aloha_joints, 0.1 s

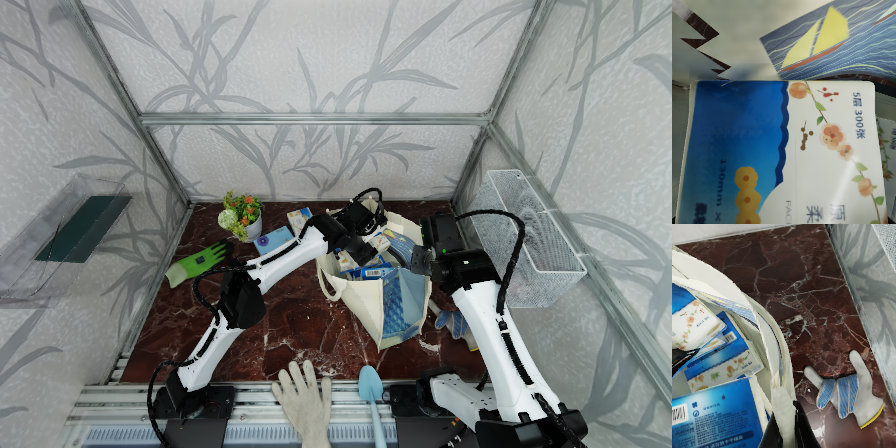R joints 11 63 71 -63 16 18, 272 -301 273, 59 -17 -79, -23 -97 3, 8. L joints -50 138 136 -52 -2 8, 396 -152 156, 40 -41 -82, -82 -56 -11, 77. Camera -124 -60 881, 65 -1 -76, -1 -100 0
[-0.867, 2.417, 2.365, -0.904, -0.037, 0.142, 0.81, 0.186, 1.095, 1.246, -1.105, 0.273, 0.316, 0.08]

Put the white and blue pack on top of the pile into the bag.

[-0.867, 2.405, 2.357, -0.896, -0.045, 0.140, 0.74, 0.186, 1.095, 1.246, -1.105, 0.273, 0.316, 0.00]
